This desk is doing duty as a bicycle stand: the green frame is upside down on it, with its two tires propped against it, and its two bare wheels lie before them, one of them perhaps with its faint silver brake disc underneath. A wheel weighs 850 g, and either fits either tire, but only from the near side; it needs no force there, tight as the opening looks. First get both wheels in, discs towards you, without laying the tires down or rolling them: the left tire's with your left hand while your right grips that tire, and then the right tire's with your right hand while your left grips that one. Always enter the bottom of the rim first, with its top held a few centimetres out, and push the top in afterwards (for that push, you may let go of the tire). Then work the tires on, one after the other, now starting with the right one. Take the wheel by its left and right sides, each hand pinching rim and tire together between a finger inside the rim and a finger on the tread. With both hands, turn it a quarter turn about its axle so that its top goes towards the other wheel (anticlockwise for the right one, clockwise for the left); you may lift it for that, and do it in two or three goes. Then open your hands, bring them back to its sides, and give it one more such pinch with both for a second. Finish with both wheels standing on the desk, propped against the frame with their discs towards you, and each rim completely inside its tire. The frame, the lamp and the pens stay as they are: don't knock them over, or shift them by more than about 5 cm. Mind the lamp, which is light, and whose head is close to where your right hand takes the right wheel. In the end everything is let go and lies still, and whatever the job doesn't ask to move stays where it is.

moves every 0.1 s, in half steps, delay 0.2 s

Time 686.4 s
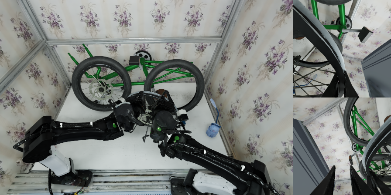C548 R520613358523492597463592516035 L494628376531496595468406507014

R488546504495498496500 L478472518498484471490
R485544505496496494500 L482472513499486474490
R485540505496496494500 L484480509500490478490
R485538505496494494500 L487490506499494485490
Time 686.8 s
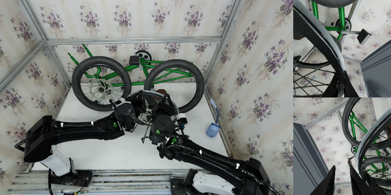C548 R520617358525492596463591517035 L494626377528495596462408506014

R485536505496494494500 L492496504501496492490
R483536504496494494500 L497496503
R483538504496494494500 L499496502
R483532504496494494500 L499496502
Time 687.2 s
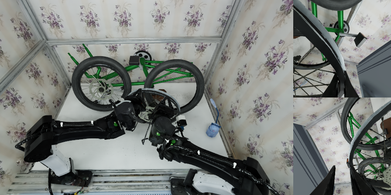C548 R521620358526492596462591518035 L492625378524495597457410506014

R483526504494494493500 L499494502
R483522504494494493500 L499494502
R483520504494494493500 L500494500
R483520504494494493500 L500494500
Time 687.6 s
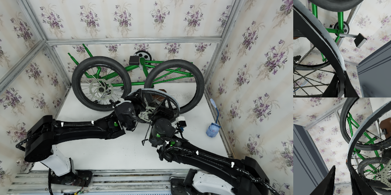C548 R521621358526492596462591518035 L492625378523495597458410505014

R483520504494494493500 L500494500
R485520505494494493500 L501494498
R488516504496496494500 L500494500
R492510504 L501494498
R495506502 L501494498
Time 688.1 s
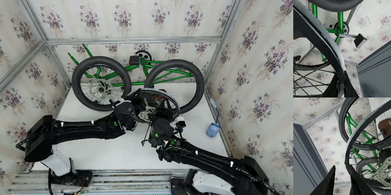C548 R519623358524493597464592516035 L492625378523495597458410505014

R497504501 L501494498
L501494498
L500494500
L500494500
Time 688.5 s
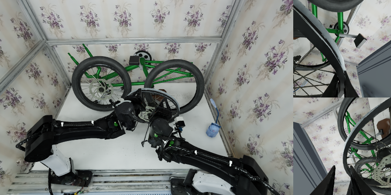C548 R519624358523494597465593514035 L492625378523495597458410505014

L500494500
L498494499
L498494499
R504502512499498508500 L498494499
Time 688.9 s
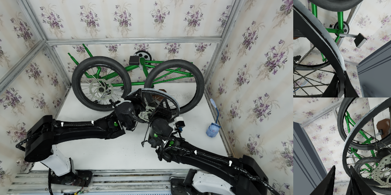C548 R519624358523494597465593514035 L492625378524495597458409505014

R508508524497496518500 L498494499
R507508537496494516500 L498494499
R511500545498496512500 L498494499
R503492533499496508500 L498494499
R499486519502496507500 L498494499
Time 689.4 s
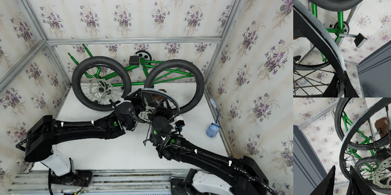C548 R520627363522497597460591512035 L492625378524495597458409505014

R498482506502498507500 L498494499
R503480503502500505500 L498494499
R505480504502502505500 L498494499
R505480504502502505500 L498494499
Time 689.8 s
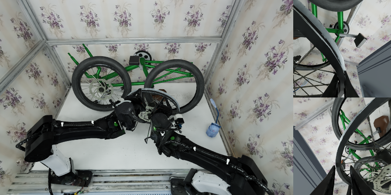C548 R519628364520498598459591510035 L492625378524495597458409505014

R507482509 L498494499
R508490514 L498494499
R507498522 L498494499
R504500525 L498494499
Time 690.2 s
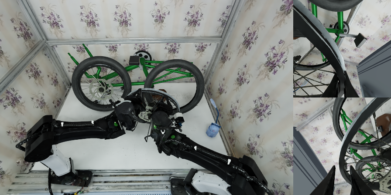C548 R520625366521497598457589512035 L492625378524495597458409505014

R502500524 L498494499
R501496520 L498494499
R500496517 L498494499
R500496517 L498494499
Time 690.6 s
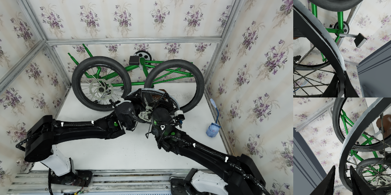C548 R521626369521498598458590511035 L492625378524495597458409505014

R500494517 L498494499
R499494515 L501494498
R501494509 L501494498
R502494505 L504494495
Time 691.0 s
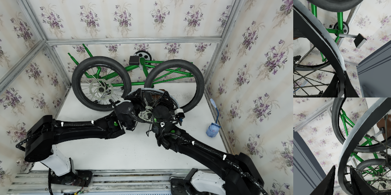C548 R521626372521498598458590510035 L491625378523494597458410505014

R503494503 L504494495
R503494503 L504494495
R503494503 L503496497
R503494503 L503496497
R506494502 L503494499
R504494501 L503496497
R504496501 L503496497
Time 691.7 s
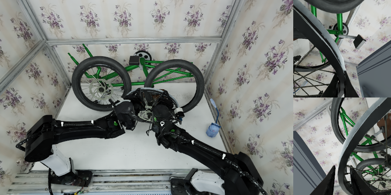C548 R521626372520498598458590510035 L491625379522494597457410504014

R504496501 L503496497
R504496500 L503496497
R504498500 L503496497
R504498500 L503496497
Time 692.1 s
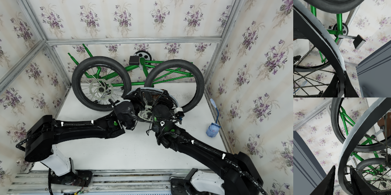C548 R521625372519498598457590510035 L491625379522494597457410504014

L503498497
L503498497
R503498499500502500485 L503498497
R503500499500502500485 L503498497
R500500500500500500491 L503498497
hold
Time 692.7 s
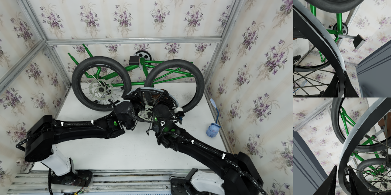C548 R521625372521498598457589511021 L491625379522494597457410504014

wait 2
R496500499501500498492
R496500499501500498492
R496502499501498498495
R494502500
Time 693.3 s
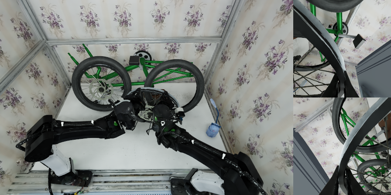C548 R522625372522497598457589512015 L491625378523494597456410504014

R494502500
R494502500
R494502500500498500485
R494502500
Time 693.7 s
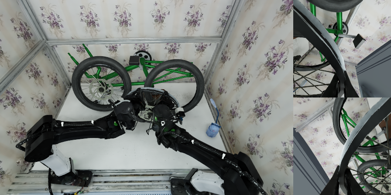C548 R522625372522497598457590512015 L491625378523493597456410504014

R496502500
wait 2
L500508500498500499536
L500516500498500499536
L502520501499502504526
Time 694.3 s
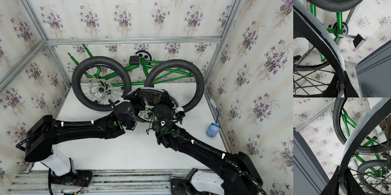C548 R522625372523497597458590512015 L491624378522492597454411504022

R493496497 L509536504497502514500
R493496497 L510538502496502518500
R493496497 L509538504496502518500
R493496497 L511540504495502519500
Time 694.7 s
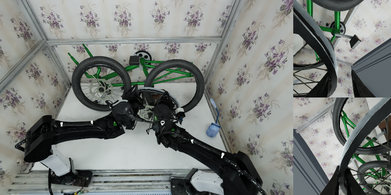C548 R523626373524498597457589513015 L490621378521489597448414502048

R494496498 L511540504495502519500
R494498498 L511540504495502519500
R494496498 L511538504495502519500
R494496498 L511536504495502519500
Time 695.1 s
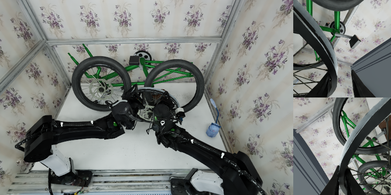C548 R523626373524498597457590512015 L490622378521489597448414502048

R494492498 L511530504494502517500
R494492498 L509528504495502513500
R496490499503496503490 L509526504496502511500
R496488499504496506490 L507522494496502509500
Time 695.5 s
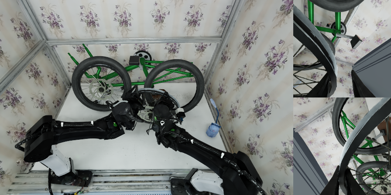C548 R523627373523499597460591511015 L490623378522491597452413502048

R494486498506496507490 L502520484497502507500
R494484498506496507490 L496520460496502505500
R496482499507496509490 L490516436
R504472508506496507490 L486508435
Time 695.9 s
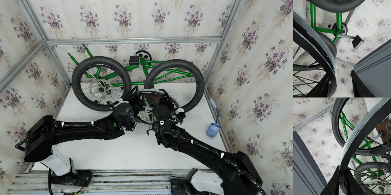C548 R523628373523500597462592509015 L490626377522492597454411504048

R515466518508498507490 L478504451
R553454541504508501490 L460516493499484508500
R583444559498516493490 L454526519501478515500
R590438557500522494490 L457528524499478519500
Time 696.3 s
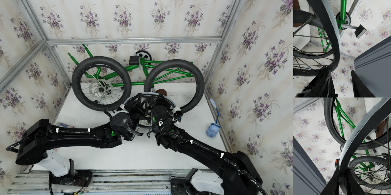C548 R516631374508504600465594499015 L495624365533490594452413507048

R588430561502520490490 L460528532505480526500
R581430564501514485490 L461534541510482531500
R574432564499512485490 L462538544511482534500
R584430568501512481490 L469544548513484539500
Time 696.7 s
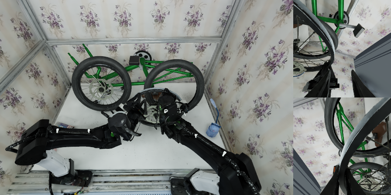C548 R525629384508512599473596491015 L493623366534486593455411503048

R590428568500512477490 L474544548514486542500
R587430565500514477490 L474544548514486542500
R588428567501514475490 L475544548515488544500
R588426567500512472490 L477544551517490545500
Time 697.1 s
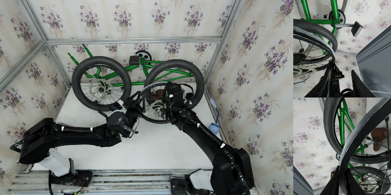C548 R532627394505519598483597482015 L493625371537481591467406494048

R582430554503514475490 L476544547512488541500
R580434543505516476490 L477548549515490544505
R574440532506518479490 L479548550519490548505
R566446523508520484490 L478554558522490551500
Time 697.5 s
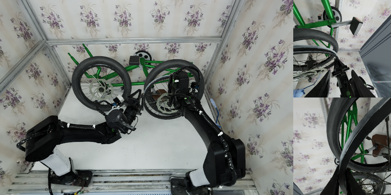C548 R537623403502525597493597476015 L493626375543476587481403483050

R563448515511522487490 L479556561523492553500
R564448507513524488490 L480554559525492554500
R564444507514526490490 L481550557525494554500
R566440507517528489490 L483550558525494554500
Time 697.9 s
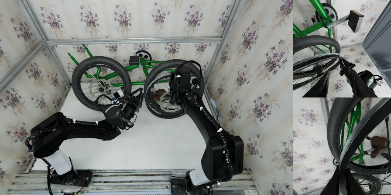C548 R537624405499528596497596472015 L493630381551473581499405469053

R567438508519528490490 L485550558525494554500
R564442507518526492490 L484548560525494552505
R552454504515524493490 L486542561526494550505
R536470501510520495490 L485534563529494549500
